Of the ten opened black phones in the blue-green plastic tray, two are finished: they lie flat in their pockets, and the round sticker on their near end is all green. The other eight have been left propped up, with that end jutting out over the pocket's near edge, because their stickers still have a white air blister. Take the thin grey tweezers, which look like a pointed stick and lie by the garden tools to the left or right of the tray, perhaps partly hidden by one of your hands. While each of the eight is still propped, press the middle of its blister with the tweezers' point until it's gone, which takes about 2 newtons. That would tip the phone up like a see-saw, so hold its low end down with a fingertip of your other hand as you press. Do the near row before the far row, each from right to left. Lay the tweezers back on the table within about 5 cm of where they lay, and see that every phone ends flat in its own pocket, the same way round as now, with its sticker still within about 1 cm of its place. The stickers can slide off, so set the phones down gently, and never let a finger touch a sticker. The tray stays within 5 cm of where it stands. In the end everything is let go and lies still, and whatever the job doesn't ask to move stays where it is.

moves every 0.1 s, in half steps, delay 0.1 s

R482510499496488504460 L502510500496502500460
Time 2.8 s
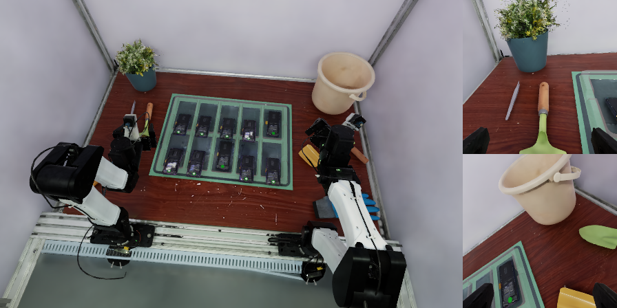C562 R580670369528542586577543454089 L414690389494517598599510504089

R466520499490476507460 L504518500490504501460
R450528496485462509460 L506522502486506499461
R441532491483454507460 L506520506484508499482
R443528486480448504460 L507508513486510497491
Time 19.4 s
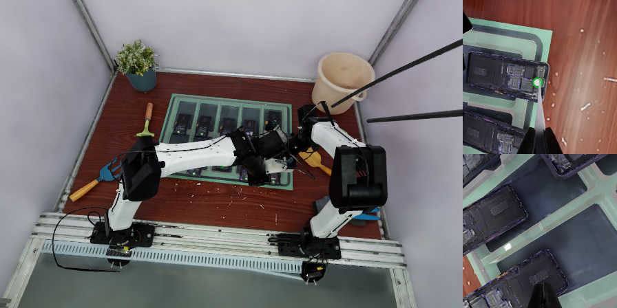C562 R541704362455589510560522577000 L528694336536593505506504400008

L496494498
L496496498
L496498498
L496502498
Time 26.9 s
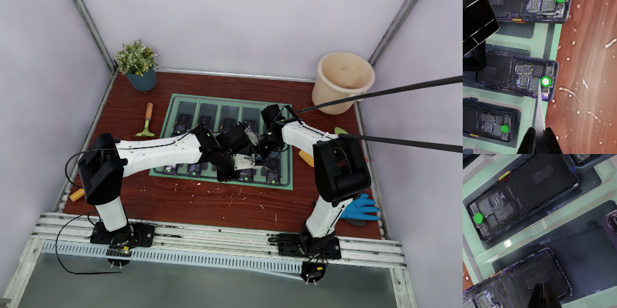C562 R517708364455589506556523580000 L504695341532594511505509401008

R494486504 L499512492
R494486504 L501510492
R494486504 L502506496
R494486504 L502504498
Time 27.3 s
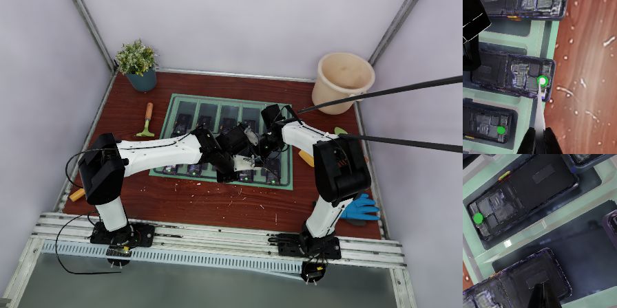C562 R517708364455589506556523580000 L503696340532594509504508400008

R494486504
R496486504
R496486504
R498488506
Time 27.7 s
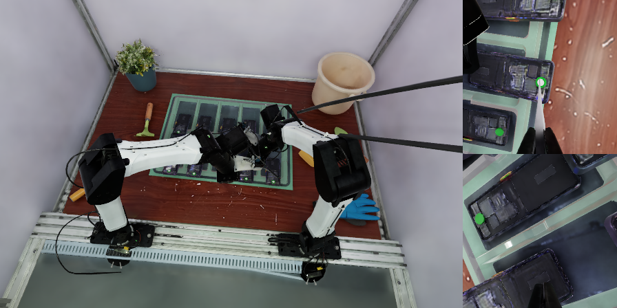C562 R517708364455589506556523580000 L504696340533594508504507400008

R498488506
R498490504
R498494502
hold
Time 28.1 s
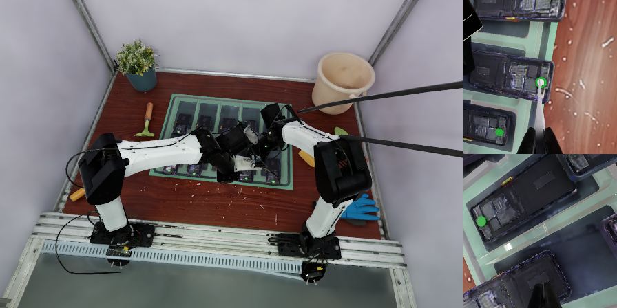C562 R516707364454589508556522580000 L504696340533594508504507400008

hold
hold
R503494488492500497500 L490492495498500506493
R506488475488500495500 L481484491495500510493
R514468473488500497500 L493466492497500508493
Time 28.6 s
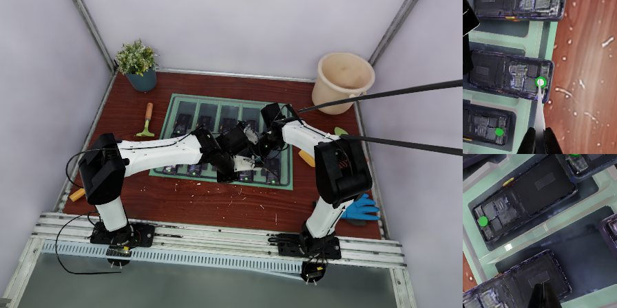C562 R516706364455589507556522580000 L503696339532594508504507400008

R522452472490502501500 L514448497
R550456472492504501500 L548450496500498498493
R574470470492504503500 L570464495498498496493
R598494476492506501500 L581482486
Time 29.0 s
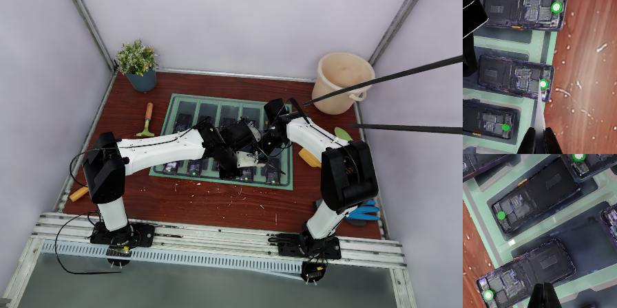C562 R519698362454589506557524579000 L507691340532595507504507400008

R603510480494504498500 L585490483494496498493
R589526489498500496500 L581488488496496494493
R574530500504498496500 L578484492497494490493
R550540504 L566492495499494490493
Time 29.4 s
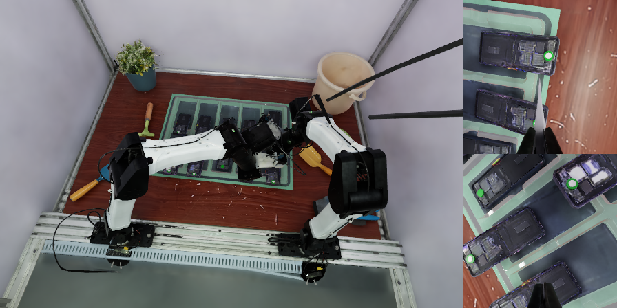C562 R535697363455589510562523575000 L521691339533594506504505400008

R535552507 L558502495499496490493
R520554500 L536514495500496494493
R512558495494496498500 L522518496
R509550485490498499500 L512512495500498496493
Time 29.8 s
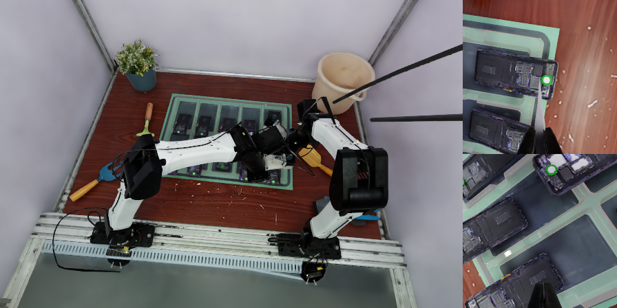C562 R540700365456589512561520577000 L527694339535594506505504400008

R507544485488500499500 L503512492498498500493
R507540481488500499500 L499508492
R508538477486500499500 L497508490498500502493
R508536477488500499500 L497506490
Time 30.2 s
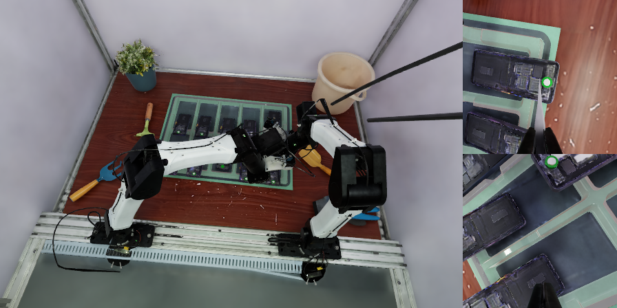C562 R540702364456589511561520577000 L527696339535594506506504400008

R506532479488500501500 L501502492
R506532479488500501500 L503498492
R507530481490500501500 L501500492
R507530483490500501500 L501500492
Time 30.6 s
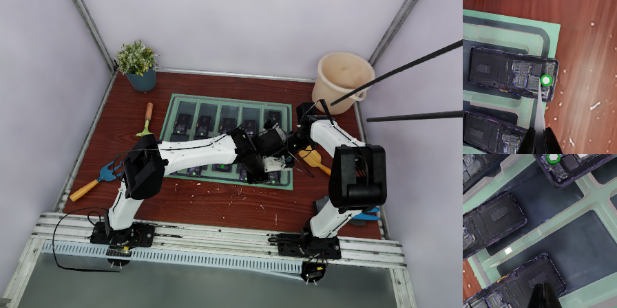C562 R540703364456589510561521577000 L527697338534594505505504400008

R507530483490500501500 L503500492
R507524487492500501500 L504498494
R503514492 L502498496
R500504498
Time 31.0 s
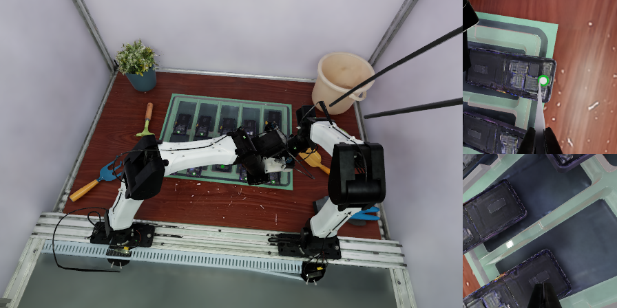C562 R541706362456590507561524576000 L527697338534594505505504400008

hold
hold
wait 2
R502510498496500498500 L502502496498500500493
R502520496494500498500 L502504494496502500493
